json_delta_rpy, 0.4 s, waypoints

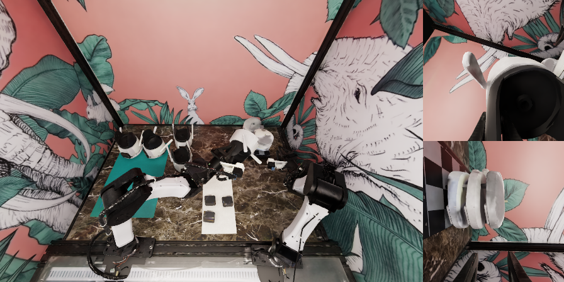R 469 -386 108, 94 35 -4, 4 0 100, 35. L 348 -110 265, 69 -69 21, -4 -33 -94, 17. Camera -56 -34 795, 64 3 -77, 6 -100 1

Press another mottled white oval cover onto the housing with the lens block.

{"right": {"position": {"x": 42.8, "y": 8.0, "z": 7.2}, "rotation": {"roll": 0.1, "pitch": -1.5, "yaw": 0.0}, "grip": 0.35}, "left": {"position": {"x": -0.1, "y": 0.1, "z": 0.6}, "rotation": {"roll": -0.2, "pitch": 0.0, "yaw": 0.0}, "grip": 0.00}}
